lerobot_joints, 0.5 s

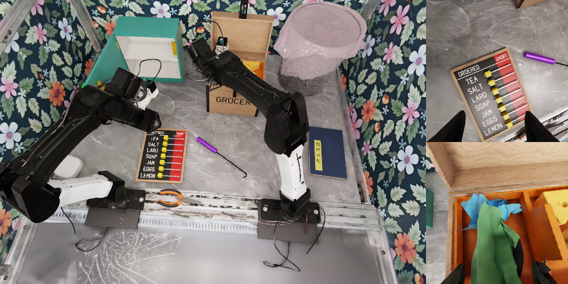R joints 43 117 111 -53 35 43, 432 -36 196, 68 -14 -72, -17 -98 3, 66. L joints -26 61 61 -64 7 -6, 214 184 191, 33 -27 -90, -38 -92 14, 62. Camera -197 -49 878, 46 3 -89, 7 -100 0
{"right_j1.pos": 42.6, "right_j2.pos": 117.3, "right_j3.pos": 110.7, "right_j4.pos": -53.4, "right_j5.pos": 34.6, "right_j6.pos": 43.0, "right_grip.pos": 70, "left_j1.pos": -25.9, "left_j2.pos": 61.3, "left_j3.pos": 61.0, "left_j4.pos": -63.8, "left_j5.pos": 6.8, "left_j6.pos": -6.4, "left_grip.pos": 66}

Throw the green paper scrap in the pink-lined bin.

{"right_j1.pos": 41.5, "right_j2.pos": 117.7, "right_j3.pos": 110.3, "right_j4.pos": -50.3, "right_j5.pos": 33.5, "right_j6.pos": 41.2, "right_grip.pos": 70, "left_j1.pos": -25.9, "left_j2.pos": 61.3, "left_j3.pos": 61.0, "left_j4.pos": -63.8, "left_j5.pos": 6.8, "left_j6.pos": -6.4, "left_grip.pos": 66}
